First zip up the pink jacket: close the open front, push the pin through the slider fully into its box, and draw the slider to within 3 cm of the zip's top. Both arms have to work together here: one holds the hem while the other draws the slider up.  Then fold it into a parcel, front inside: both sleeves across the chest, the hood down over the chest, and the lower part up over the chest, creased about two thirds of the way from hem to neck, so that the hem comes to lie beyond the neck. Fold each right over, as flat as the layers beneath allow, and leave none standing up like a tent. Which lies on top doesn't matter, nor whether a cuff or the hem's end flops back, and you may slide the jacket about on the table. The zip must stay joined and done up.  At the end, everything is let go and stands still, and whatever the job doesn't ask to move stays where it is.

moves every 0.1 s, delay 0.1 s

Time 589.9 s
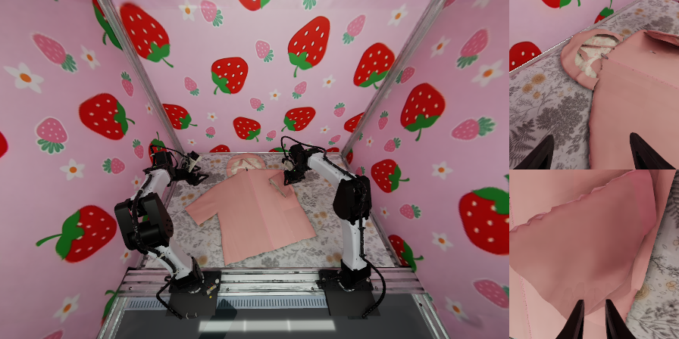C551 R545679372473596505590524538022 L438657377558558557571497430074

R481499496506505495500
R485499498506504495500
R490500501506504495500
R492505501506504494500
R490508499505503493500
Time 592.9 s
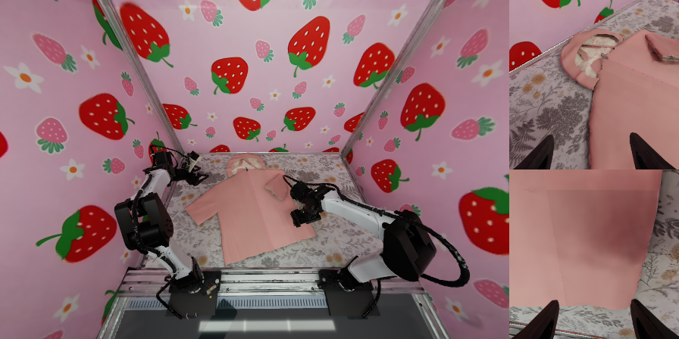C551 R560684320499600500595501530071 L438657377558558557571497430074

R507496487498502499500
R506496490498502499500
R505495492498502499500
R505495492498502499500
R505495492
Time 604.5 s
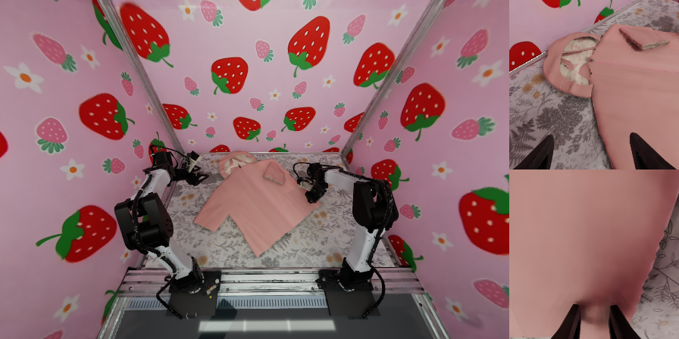C551 R583697358501600500575500567011 L438657377558558557571497430074

R509495525498486501489
R511496526499485501495
R511496527498484500495
R512496535499481500495
R512496535499481500495
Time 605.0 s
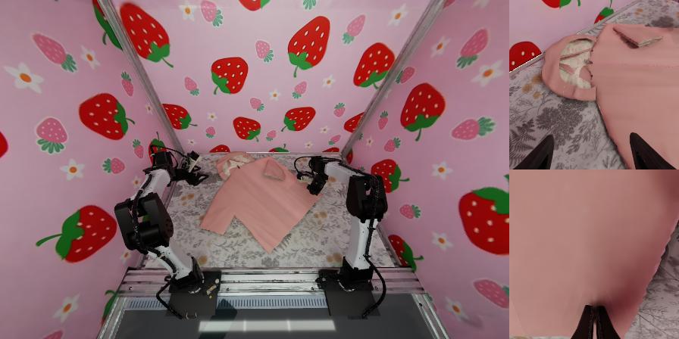C551 R587697373501600501563499578005 L438657377558558557571497430074

R512497531499481500495
R511497529499481500495
R509497526499481500495
R508498523499482500495
R506498514498487500495
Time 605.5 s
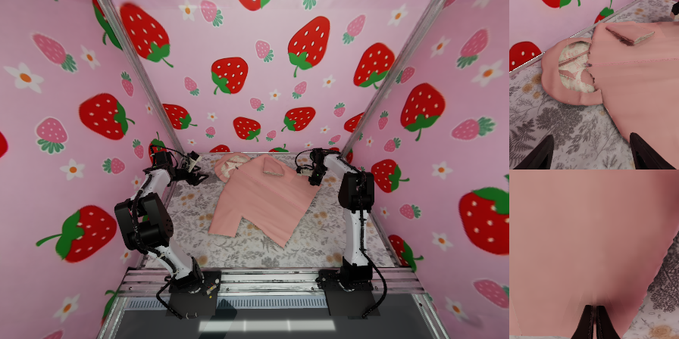C551 R591697387501600503546497589005 L438657377558558557571497430074

R506499511498488500495
R505499509498490500496
R505499509498491500496
R505499508499492501496
R505500506499492501496
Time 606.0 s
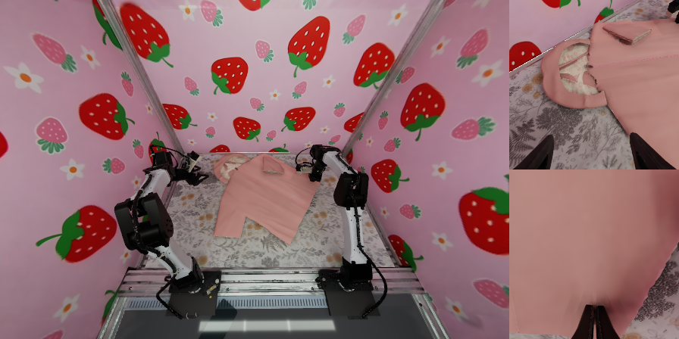C551 R592697392501600504535496593005 L438657377558558557571497430074

R505500506499493501496
R504500504499494501496
R504502504499495501496
R503505503498495501496
R503505504499496501496
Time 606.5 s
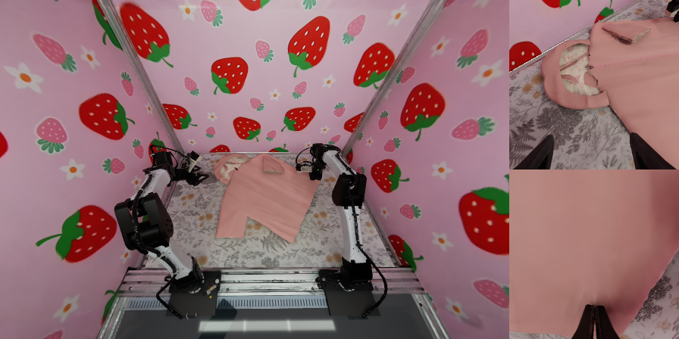C551 R592697394501600503530497595005 L438657377558558557571497430074

R503505502499497501496
R503504500
R503504500
R503505501
R503504501
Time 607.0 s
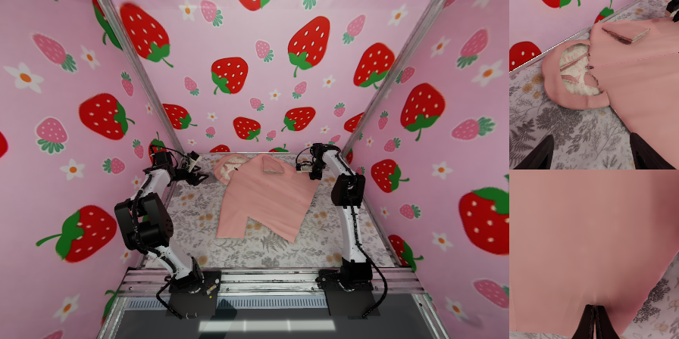C551 R592697394500600503529497596004 L438657377558558557571497430074

R503504501
R503504501
R503503500
R503503500
R502503500
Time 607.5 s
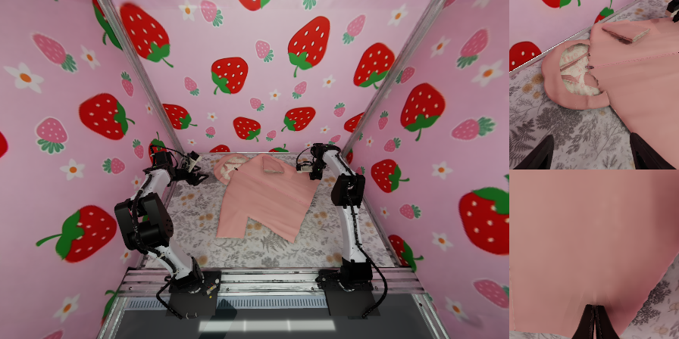C551 R592697394499600503527498596004 L438657377558558557571497430074

R502503500
R502503500 L512509498497498503493
R502503500 L524518497493496506493
R502503500 L531524495491494508500
R502503500 L536520497491494510493
R501503500 L532515499493492511493
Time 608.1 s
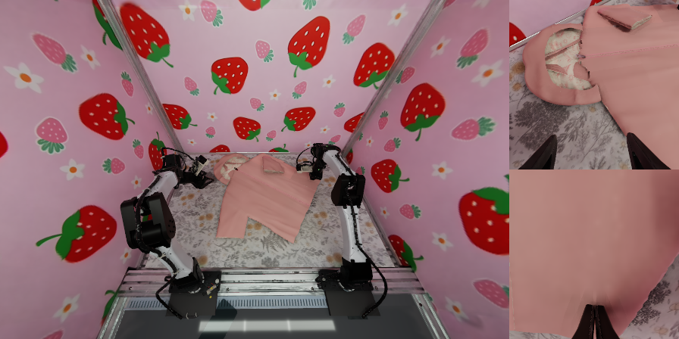C551 R592697394499600503527498596004 L449668374553569549573492432063

R501503500 L526513501494490512500
R502503500 L526516500493489512492
R501503500 L527517500492489512492
R502503500 L526517500493489511500
R501503500 L526520500492489511493
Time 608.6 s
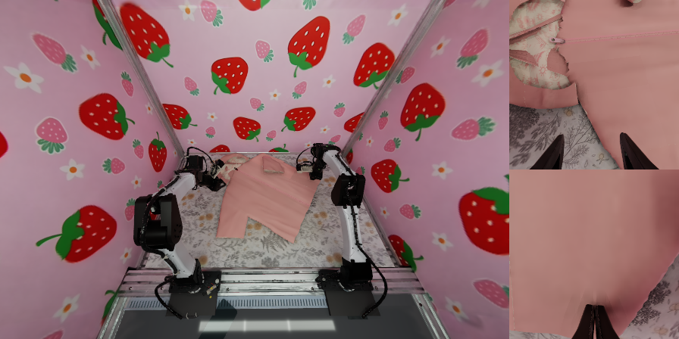C551 R592697394499600503527498596004 L463675373540581543578494438053

R501503500 L526525499491488511493
R501503500 L526529499490488511495
R502503500 L527530500489488512492
R502503500 L527527501489488512492
R501503500 L526523503491489511500
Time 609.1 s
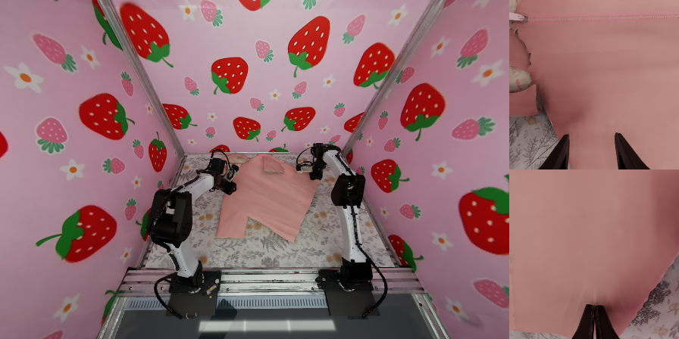C551 R592697394499600503527498596004 L477687371526591533583496445041

R501503500 L514520501494491508500
R501503500 L503520500497492506500
R502503500 L496520500499494504500
R502503500 L495521501500495503500
R501503500 L497525500500497503500
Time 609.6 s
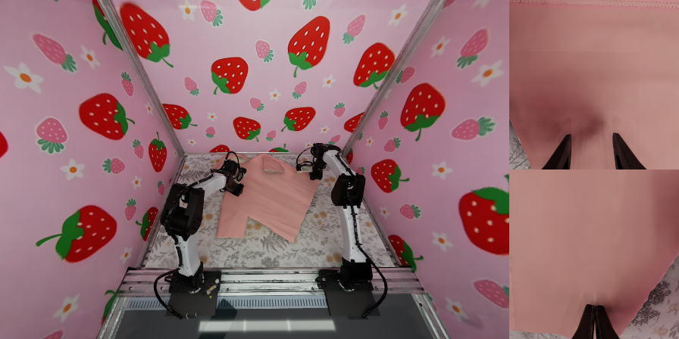C551 R592697394499600503527498596004 L480693370520593530586497449041

R502503500 L498526500500498502500
R501503500 L499519500501498502500
R502503500 L499512500501497502500
R501503500 L500510492500496502500
R501503500 L500510484499494502500
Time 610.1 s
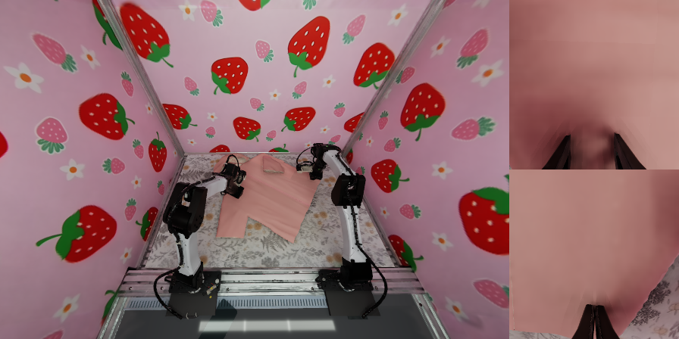C551 R593697394499600503527498596004 L480697370520593532587498450040

R501503500 L503510472499492502500
R501503500 L505510461497490503500
R501503500 L509509452495489503500
R501503500 L507509451494489503500
R501503500 L502509460494491503500
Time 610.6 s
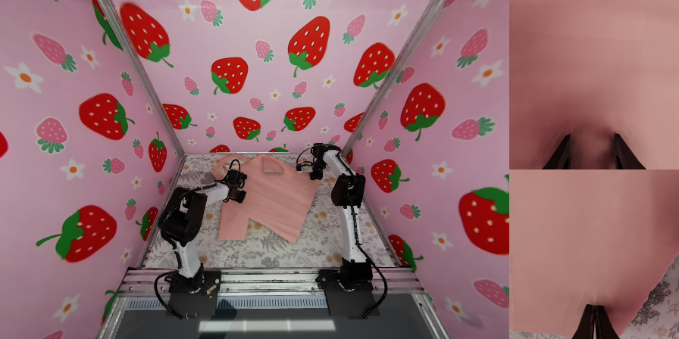C551 R593697394499600502524498597004 L483697362517591538591500459040

R501503501500504499496 L502509463493492503500
R501503501500505499496 L502509465493492503500
R501503501500505499496 L503509464493493502500
R500503501500505500496 L504509465493495502500
R500503501500505500496 L503508470493497502500
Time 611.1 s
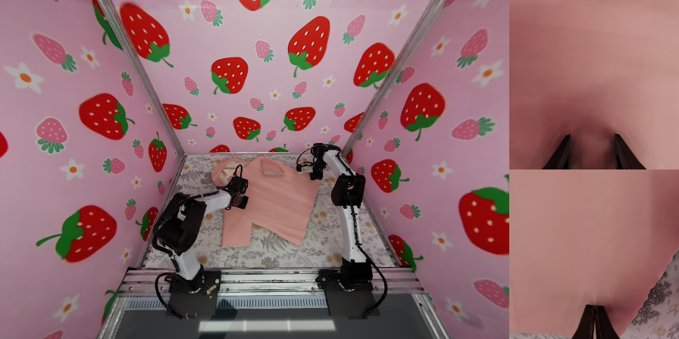C551 R593697394499600502523498597005 L485697355513591540595501468041

R499503501500505500496 L503508473493497502500
R499503501500505500496 L503508473493498502500
R499503501500505500496 L504508472493498502500
R499503501500505501496 L504508471493499501500
R498503501500505501496 L504508471493499501500
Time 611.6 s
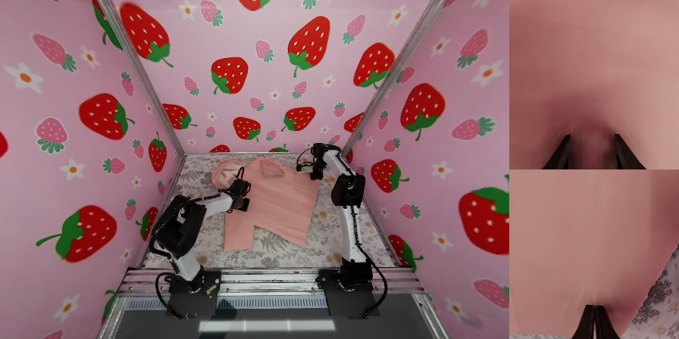C551 R593697394500600502524498597005 L486697352511591540596501473040

R498503501500505501496 L503508473493500501500
R498503501500504501496 L503508476493500502500
R498503501500504500496 L502508478494501502500
R498502501500504501496 L501508479494502502500
R498502501500503501496 L501508480494502502500
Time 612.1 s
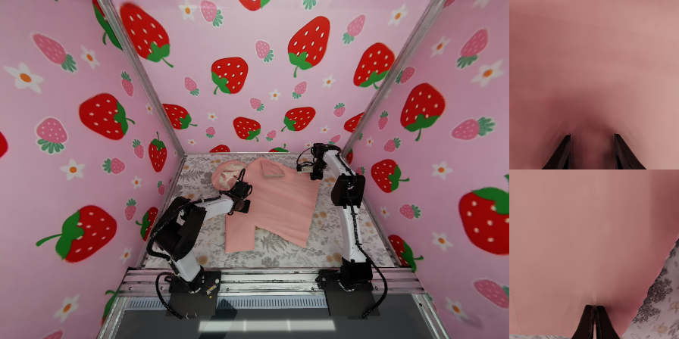C551 R593697394500600502525498597005 L487697350510591540597501475040

R498503501 L501508480493502502500
R498503501 L501508480493502502500
R498502501 L500508481494502501500
R498502501 L500507485495502501500
R498503501 L500507487495502501500
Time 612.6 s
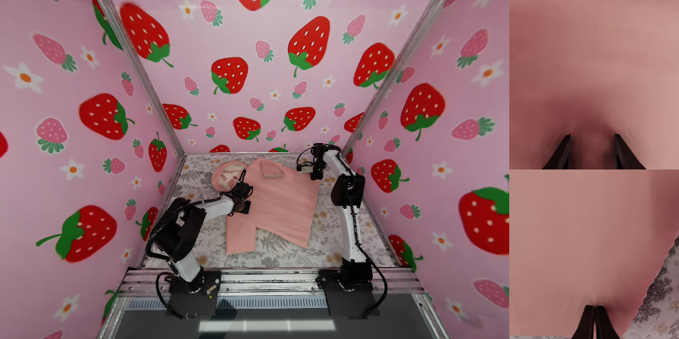C551 R594697394501600502526498597005 L487697349510591540597501474040

R498503501 L500507488495502501500
R498502501 L499507489495502501500
R498503501 L502507483495500501500
R498503501 L505507477495499501500
R498502501 L507507473495497501500
R497502501 L507506474495496501500
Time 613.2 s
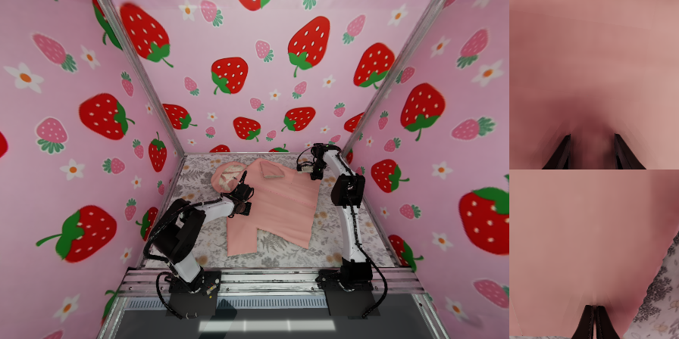C551 R594697394501600502526498597005 L489697345509591539597501475040

R497503501 L505506478496496501500
R496502501 L504506481496496501500
R496502501 L502506485497497500500
R496503501 L502506486497498500500
R496502501 L502506486497498500500
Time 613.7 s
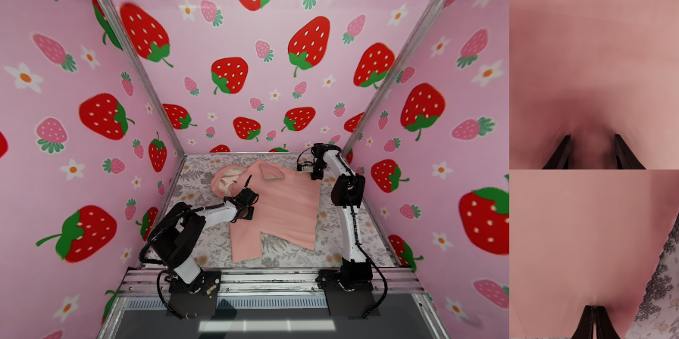C551 R594697394501600502527498596005 L491697340508592539598500479040

R496502501 L503506486497498501500
R496502501 L503506485497498501500
R496502501 L502506488497498501500
R496502501 L501506490497499500500
R495502501 L500506492497500500500
